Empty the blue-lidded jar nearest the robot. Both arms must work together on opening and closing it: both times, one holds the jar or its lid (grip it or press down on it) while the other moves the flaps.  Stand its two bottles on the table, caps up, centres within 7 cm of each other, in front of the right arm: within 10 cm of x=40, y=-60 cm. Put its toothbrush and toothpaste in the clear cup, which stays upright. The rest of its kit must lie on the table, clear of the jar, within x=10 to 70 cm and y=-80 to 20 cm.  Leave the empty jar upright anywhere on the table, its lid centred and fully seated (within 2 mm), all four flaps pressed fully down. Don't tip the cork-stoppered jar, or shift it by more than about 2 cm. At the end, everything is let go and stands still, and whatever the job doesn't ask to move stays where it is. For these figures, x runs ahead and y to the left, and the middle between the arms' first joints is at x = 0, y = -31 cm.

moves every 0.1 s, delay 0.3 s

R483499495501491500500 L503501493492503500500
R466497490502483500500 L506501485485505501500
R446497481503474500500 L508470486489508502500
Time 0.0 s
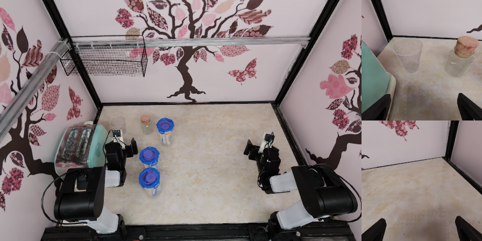C550 R593693378515527595598506483092 L428692380485534593599501515092

R434490477505469500500 L510439492496510503500
R429486474507467500500 L512423494500512503500
R429485473508467501500 L511423492500513504500
R429487472508467501500 L513432487498515504500
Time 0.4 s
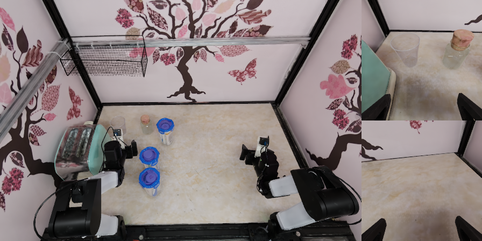C550 R584696373500530596600505498092 L430688377489541591599503511092

R430488472507467502500 L514437483497516505500
R430487471507466502500 L518436479499519505500
R430489470506466502500 L520433476501520506500
R430494468505465502500 L524430471504522507494
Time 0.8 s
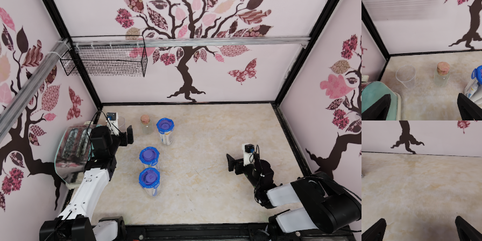C550 R562695364467527590594505533092 L433658377499533594600507499092

R429495467504465502500 L527428468506523508494
R429492469505465503500 L534437460510525509495
R428487469506465504500 L539447454513526510500
R429489468505465504500 L545476447513529511500
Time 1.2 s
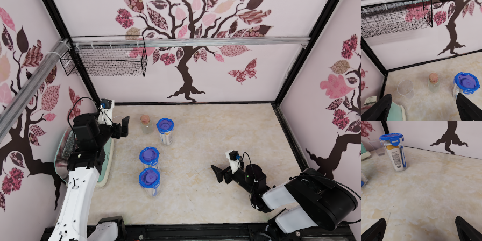C550 R540696353437526573577506564092 L437634371514528595597514482088

R431492466504465503500 L547495444514530512500
R432494465504465503500 L546522444514532512500
R433497464502465502500 L545541447514533512500
R434497469503468502500 L540550452515533511495
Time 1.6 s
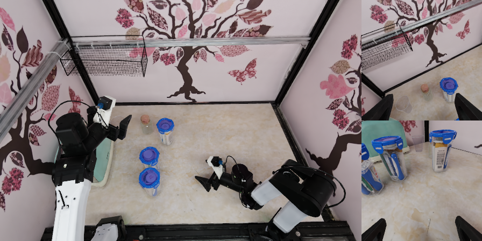C550 R518696344415525547549506587092 L448619358535517592588527462085

R435495474503471503500 L536548454518533511495
R448499482502479502500 L532547457518532510500
R461504487501486501500 L530547458518531509500
R475508491500491500500 L527540462517528508500
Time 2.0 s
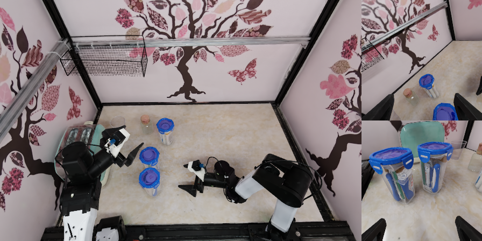C550 R496695335404521516518504598092 L461634342560512579570540441082

R480508493500494500500 L524536466515525506500
R486505495500496500500 L520526472513521505500
R489501496501497500500 L517521476511517503500
R493500498 L514513481508513502500
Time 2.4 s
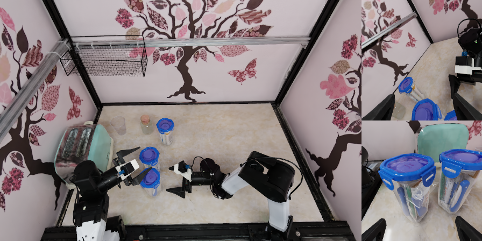C550 R484695331402519503503503600092 L469652331578509561549552430081

R495500499 L510509485506510501500
R496501499 L506503490504507501500
R496501498 L504501494503504501500
R496501498 L503500495502503500500
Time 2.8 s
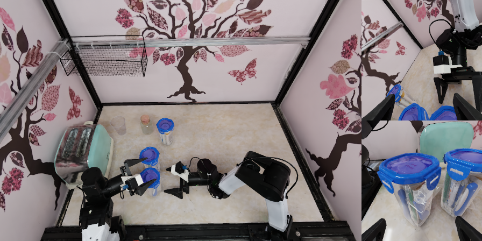C550 R482696331402519501502503600092 L473660325586508550536559428081

R497501498 L502500496
R498501498 L502500496
L502500496
L501500497
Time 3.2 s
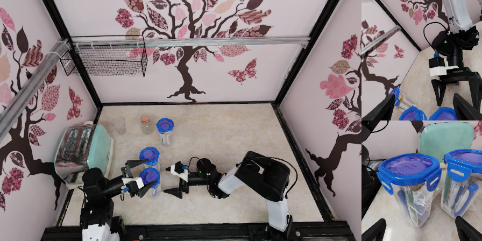C550 R481696331402519501501502600092 L474661324588507547534561429081

L501501498
hold
hold
hold
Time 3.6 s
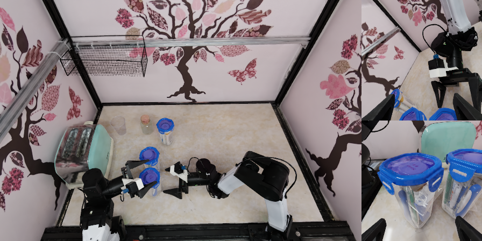C550 R481696330402519500500502600092 L474661323588507546533562429081

hold
hold
R485502496501497501500
R469504493502494502500
R461505492502493503500
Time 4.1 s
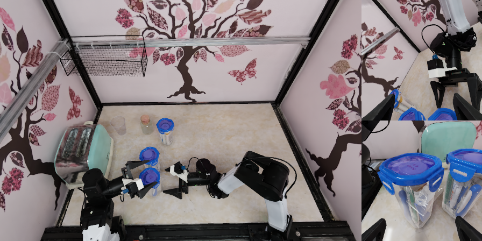C550 R481696330402519500500502600092 L474661323589507546533562428081

R463505493501494503500
R473503497500496503500
R480502500500498503500
R489500501
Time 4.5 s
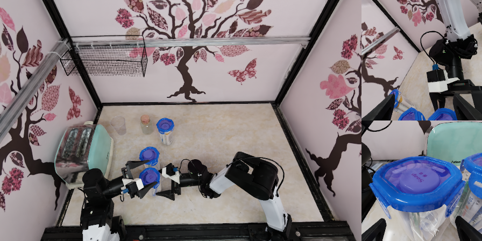C550 R471698328402517494494501600092 L474661323589507546533561428081

R496499500
R499497500
R500496501
R500496501
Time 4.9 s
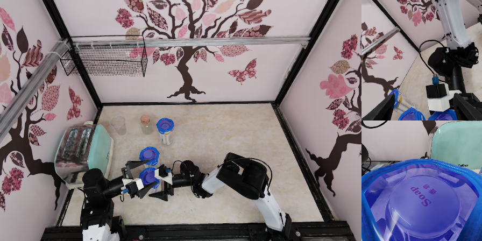C550 R465699327402515491491500600092 L474661323589507546533561428081

R500496501
R500497501
R500497501
R500497501
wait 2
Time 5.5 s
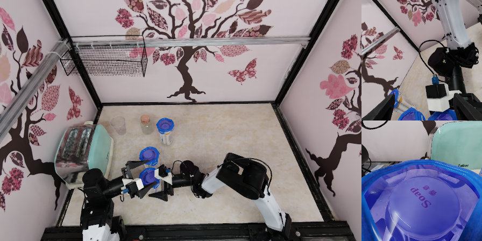C550 R464699327401515491491500600092 L474661323589507546533561428081

hold
hold
R500500501500500500471
R500500501500500499471
R500500500500500499485
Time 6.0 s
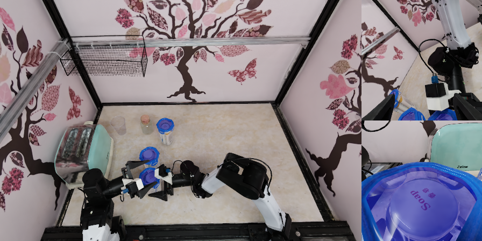C550 R464698327401514491491500600092 L474661323589507546533561428081

R500500500500500499489
R500501500500500499489
R500501500500500499489
R501502500
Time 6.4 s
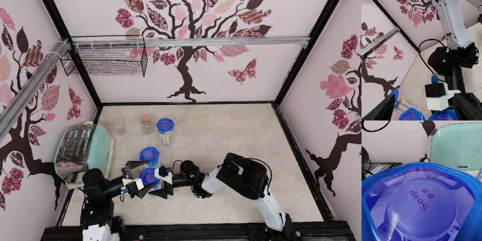C550 R464698327401514491491500600076 L474661323589507546533561428081

R501504500499500498490
R501497493500496499490
R502490487500491500490
R513490482500485500490
R525490479500480500490
R536491478500476500490
R543492479501475500490
R546495477500473500490 L500503499
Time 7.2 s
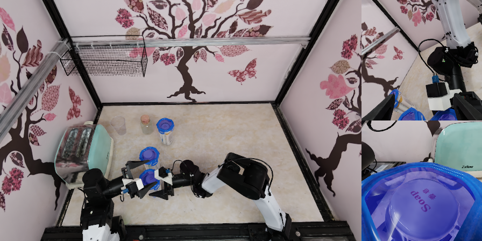C550 R465698325402515485485501599076 L474661323589507546533561428081

R548498474500471500490 L501507498499500500500
R550501473498471500490 L501513497498500500500
R552503472497471499490 L501517496496501500500
R549502473496474500490 L501520496496500500500
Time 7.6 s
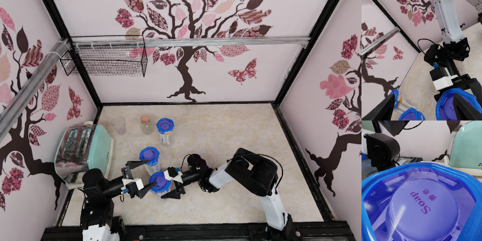C550 R477698322408517465465502594076 L474661323589506546533562428081

R546500473494477500490 L502520495496501500500
R535496479495482501490 L502521495497501500500
R528492485495485502490 L502521495497500500500
R519490491496490502490 L501521495
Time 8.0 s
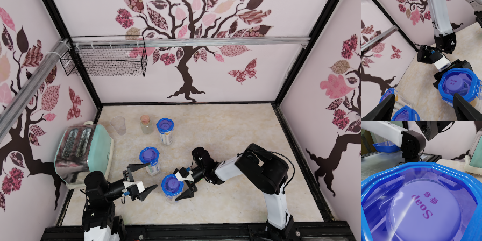C550 R489698319418517446445501583076 L475665322589507545532560427081

R513489495496493503490 L501520495498500500500
R510491494495494503490 L501520496496500500500
R507492494493496504490 L502521496496501499500
R505491494493497504490 L504521496491503499491
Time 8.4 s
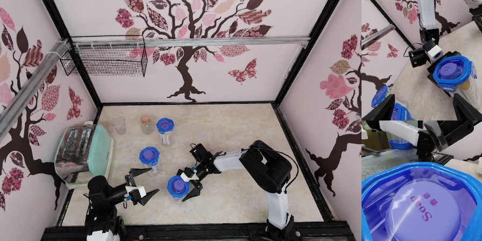C550 R494698318425519437435499576076 L475672320589508544532559426081

R505489495493498504490 L506521496487504499491
R505489495493498504490 L511519497476508498500
R505489495493498504490 L516521498467512498500
R503489496493498504490 L519517499466514499500
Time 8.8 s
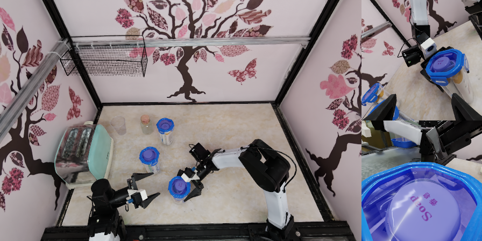C550 R495698317427520435433499575076 L476678318590509542531555422074

R502490497494498504490 L520508502471514501500
R501492497495499504490 L519498503483513501500
R500494499497499503490 L518494504489512501500
R499497500 L511494503495507500500
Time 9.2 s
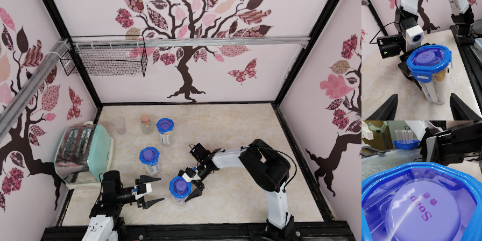C550 R496697317427518434433500574076 L482686316595520523519520404072

L506494503499503500500
L502495502
L501495503
L500495503
